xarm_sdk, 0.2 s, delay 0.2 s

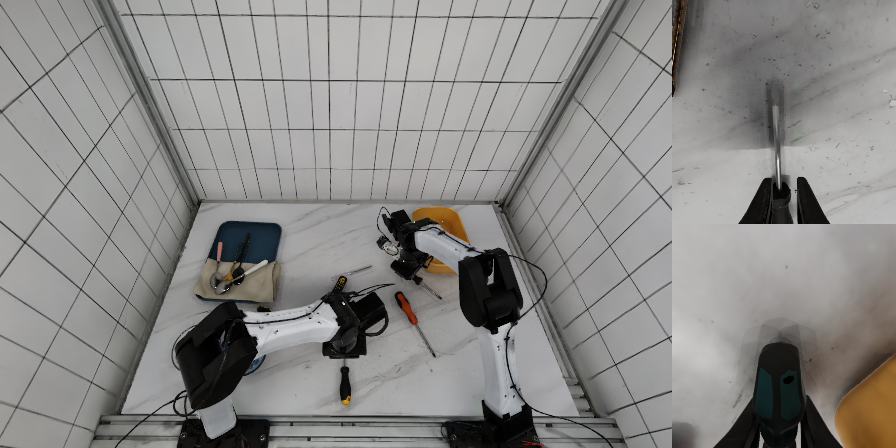R 436 -170 18, 15 -14 -98, 69 -69 21, 28. L 183 27 46, 9 -8 -99, 0 -100 8, 18. Camera -115 53 891, 65 0 -76, 0 -100 0
right.set_servo_cartesian([435.8, -170.5, 18.2, 168.1, -0.6, 45.3])
right.set_gripper_position(256)
left.set_servo_cartesian([183.5, 26.7, 46.4, 175.4, -5.0, 0.5])
left.set_gripper_position(171)

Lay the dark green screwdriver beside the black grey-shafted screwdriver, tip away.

right.set_servo_cartesian([395.4, -124.2, 87.2, 165.9, -8.1, 56.7])
right.set_gripper_position(0)
left.set_servo_cartesian([215.1, 101.1, 87.2, 173.1, -7.1, 10.0])
left.set_gripper_position(560)
